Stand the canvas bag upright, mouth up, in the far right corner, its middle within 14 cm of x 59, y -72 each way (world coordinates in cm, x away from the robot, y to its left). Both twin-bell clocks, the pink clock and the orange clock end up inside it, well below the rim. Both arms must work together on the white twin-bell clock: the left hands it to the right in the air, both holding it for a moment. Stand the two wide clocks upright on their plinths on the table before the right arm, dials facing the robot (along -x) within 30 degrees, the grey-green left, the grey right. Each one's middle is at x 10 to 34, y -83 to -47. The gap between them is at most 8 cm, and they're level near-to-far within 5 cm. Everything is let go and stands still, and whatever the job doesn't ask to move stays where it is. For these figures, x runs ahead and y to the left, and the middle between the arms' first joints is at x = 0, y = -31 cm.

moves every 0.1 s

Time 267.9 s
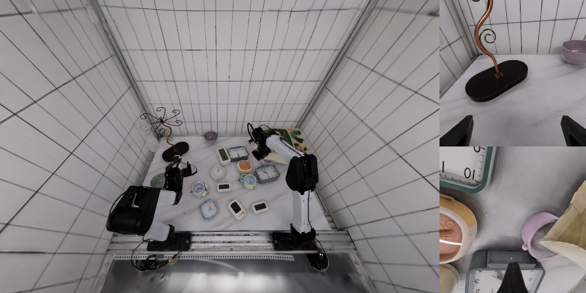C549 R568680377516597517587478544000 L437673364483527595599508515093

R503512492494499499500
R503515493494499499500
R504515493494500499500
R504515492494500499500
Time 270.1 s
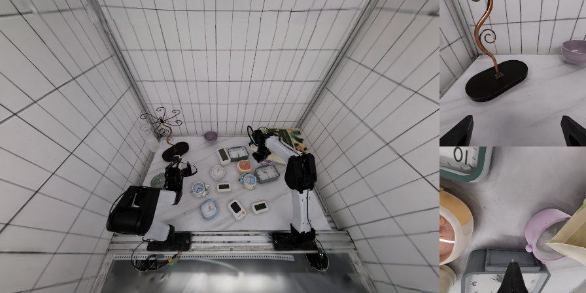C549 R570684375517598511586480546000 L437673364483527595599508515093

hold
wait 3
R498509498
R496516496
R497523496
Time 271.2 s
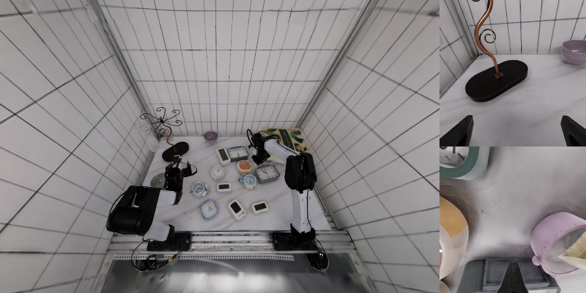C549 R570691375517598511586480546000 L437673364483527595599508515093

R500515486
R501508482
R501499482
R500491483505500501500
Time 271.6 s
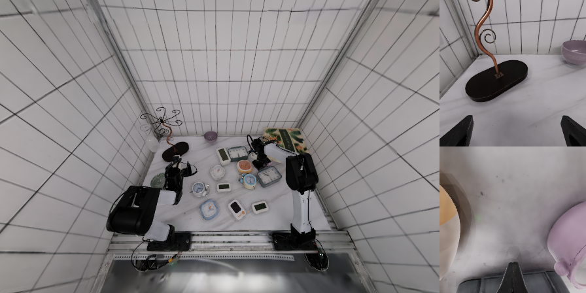C549 R571698368518598507586481547000 L437673364483527595599508515093

R500488484506500501500
R500490484505501501500
R500492486504501501500
R500494488503501501500
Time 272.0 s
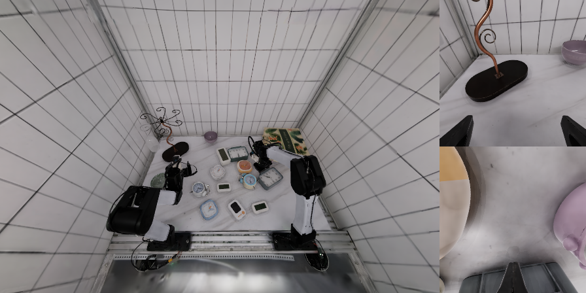C549 R572696363517598509586480547000 L437673364483527595599508515093

R500494492503501501500
R500494492
R500494491
R500494489
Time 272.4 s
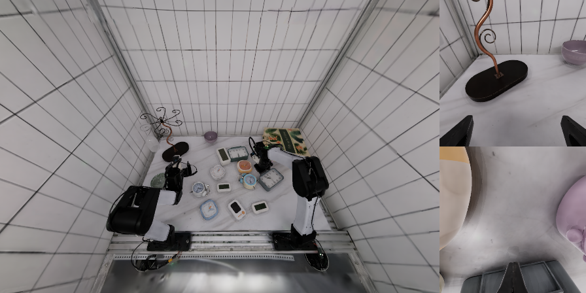C549 R572696361517598510586480547000 L437673364483527595599508515093

R500495488
R500495490
R499495492
R499495495
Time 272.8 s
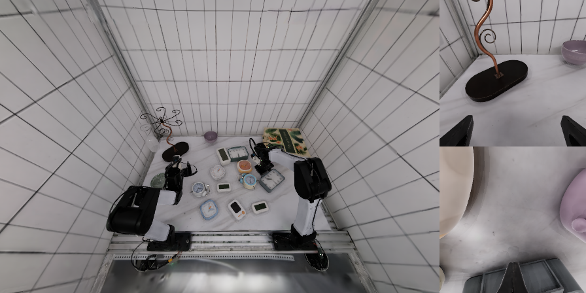C549 R573696359517598510586480547000 L437673364483527595599508515093

R498495496
R498495496
R498495496
R498495496
R499495497
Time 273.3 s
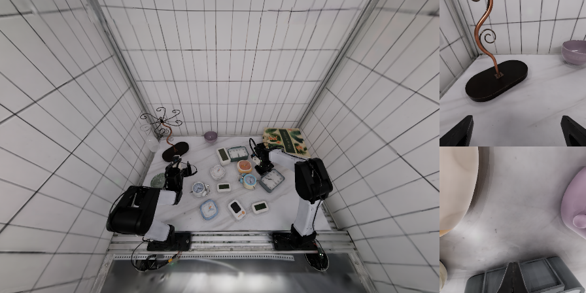C549 R573695358516598511586480547000 L437673364483527595599508515093

R500497499
hold
hold
hold
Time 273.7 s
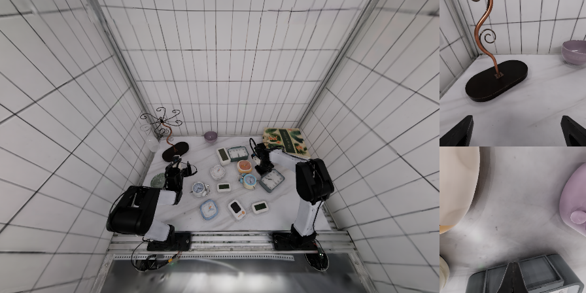C549 R572694358516598512587480546000 L437673364483527595599508515093

hold
R499479504500500500514
R499457506499500500507
R500452506498499501523
R502458502496498502516
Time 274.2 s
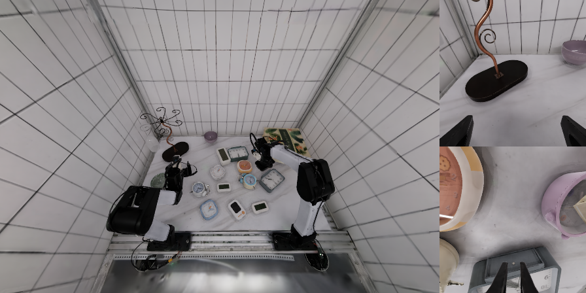C549 R571684362515598514587480545020 L437673364483527595599508515093

R506476492492497502532
R507488487489496502522
R508492489489495502533
R508493492490495502522
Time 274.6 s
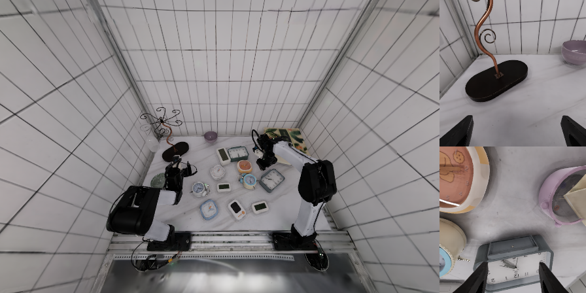C549 R572679359513599508586484548061 L437673364483527595599508515093

R507495494489494503537
R507498493488494504526
R507508492486494504514
R507516491486494504500
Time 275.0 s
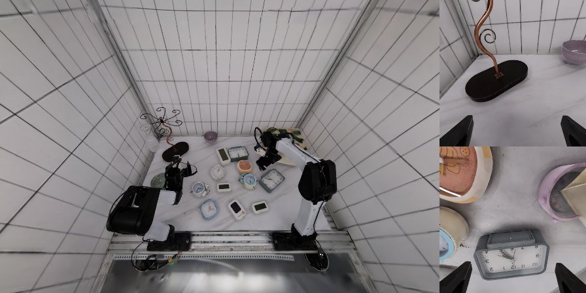C549 R574676359510599504585490551092 L437673364483527595599508515093

R506520491486494504500
R504517493489494503500
R503515495492496503500
R501514498494497502500
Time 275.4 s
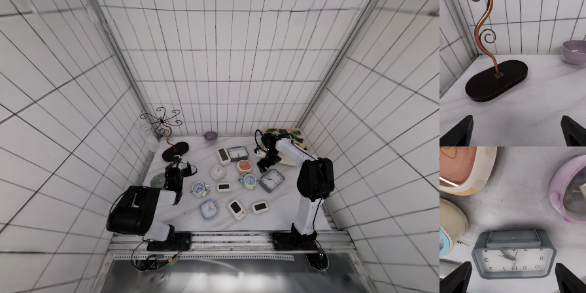C549 R575679357507600496583496555092 L437673364483527595599508515093

R502516498495497501500
R502518498495498501500
R503519498495498501500
R503517498495498501500
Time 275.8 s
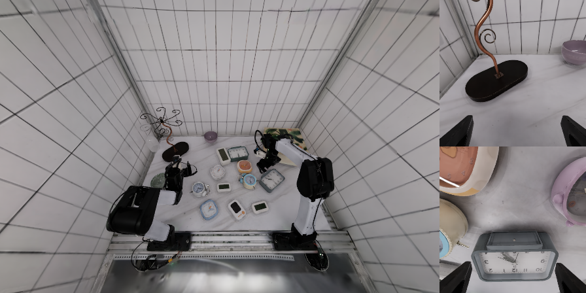C549 R575681357506600496583497556092 L437673364483527595599508515093

R503515498495499500500
R503514498495499500500
R503514497495499500500
R503513497495499500500
R503513497495499500500
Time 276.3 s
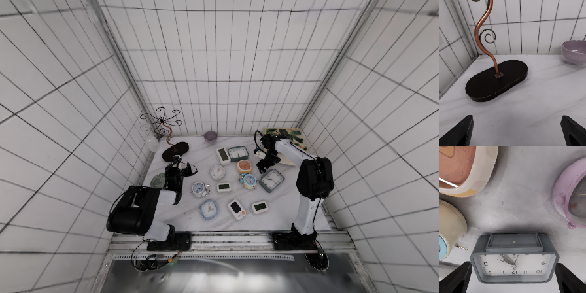C549 R575682357506600496583497556092 L437673364483527595599508515093

R503511497496499500500
R502506498497499501500
R501502499
hold
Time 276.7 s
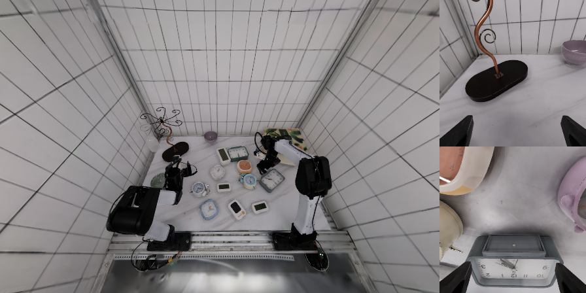C549 R576685356506599492582500557092 L437673364483527595599508515093

hold
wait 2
R500503501
R500507502
R500510503500499499500
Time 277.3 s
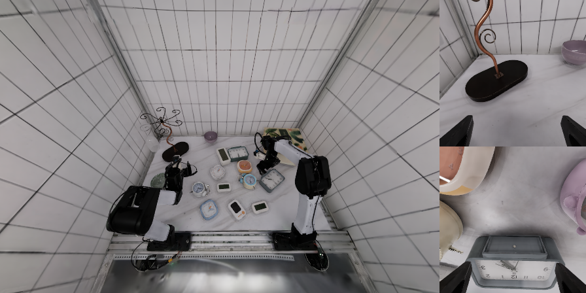C549 R575686356506599491582500557092 L437673364483527595599508515093

R500512504
R500513503
R500513502
R500514501
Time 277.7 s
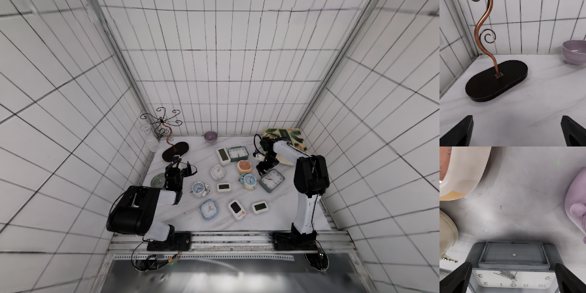C549 R575689357506599490582501557092 L437673364483527595599508515093

R500514502
R500513502
R500512502
R500511502
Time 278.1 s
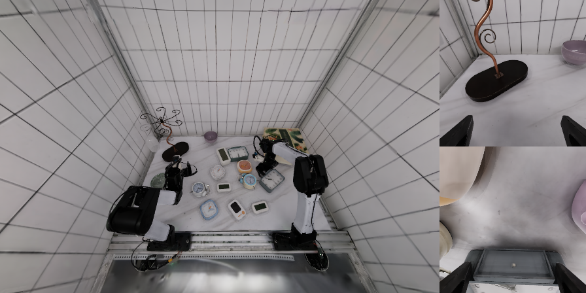C549 R575692356506599490582501558092 L437673364483527595599508515093

R500511502
R500511502
R500509502
R500506501
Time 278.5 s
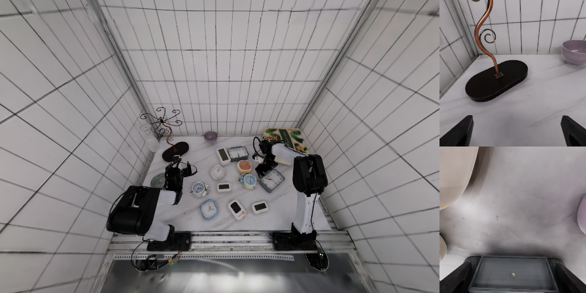C549 R575695357506599491582501558092 L437673364483527595599508515093

R500504501
R501503501
R500502501
R501502500501500500460
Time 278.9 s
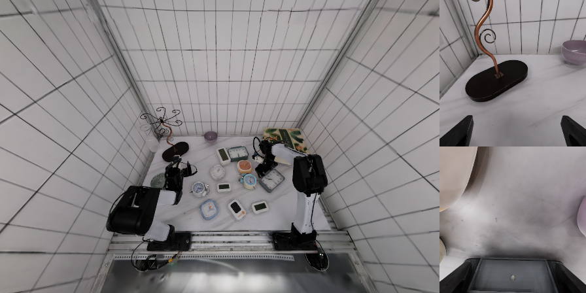C549 R575696357506599491582500558088 L437673364483527595599508515093

R501502500501500500460
R501501500501500499460
R501501500501500499460
R501501500501500500460
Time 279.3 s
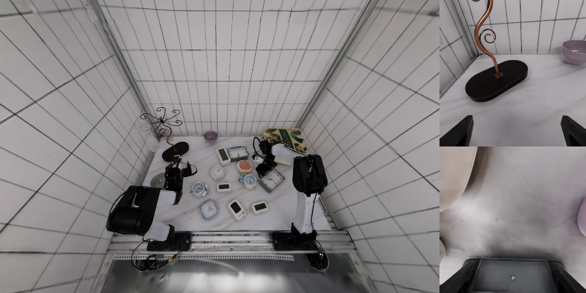C549 R575696357506599491582500558084 L437673364483527595599508515093

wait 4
R501486500
R501471500
R501458500
R500444501501498499490
R500437500503497498490
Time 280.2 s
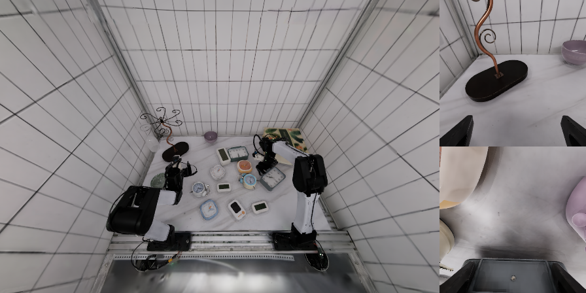C549 R575689358506599491581501558085 L437673364483527595599508515093

R501437496502496497490
R501450490504491493490
R501463487505486488490
R499473486506482485490
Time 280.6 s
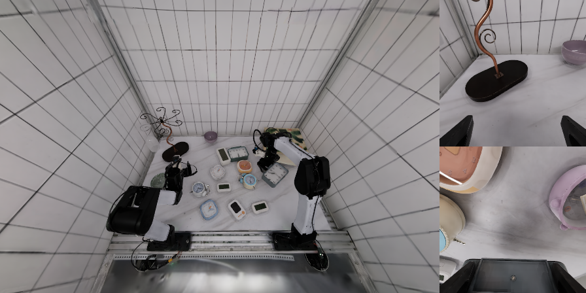C549 R575679358509599494578496562085 L437673364483527595599508515093

R498479487507480483490
R501481491509479483490
R502480495511479483490
R501477498513479483490 L513494495497507500495
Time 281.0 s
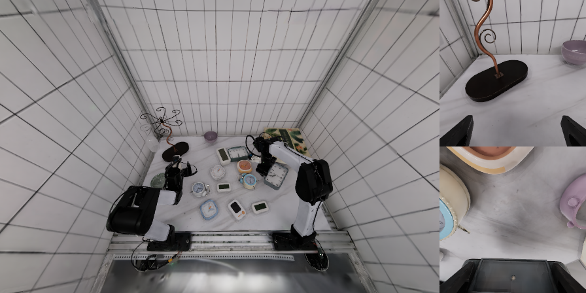C549 R573679353524597499562485577085 L437673364483527595599508515093

R500476500514479483490 L526488490494515500495
R498476499514479483490 L537482486492521500491
R498476498514479483490 L545483484490525501493
R497475498514479483490 L548491483486526502491
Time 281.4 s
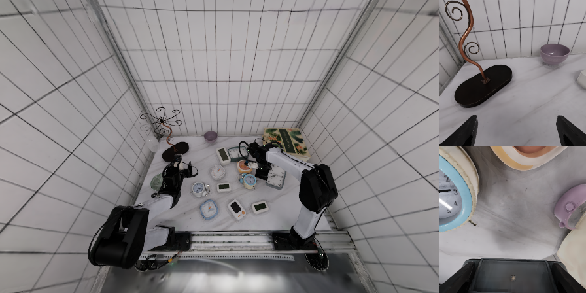C549 R570678349536592512540473587085 L444665360497528596600507501083

R497474498515479483490 L548493483485527502494
R496474498515479483490 L547492483485527502492
R495473497515479483490 L547491481485527502494
R494473497515479484490 L548490480485528502495
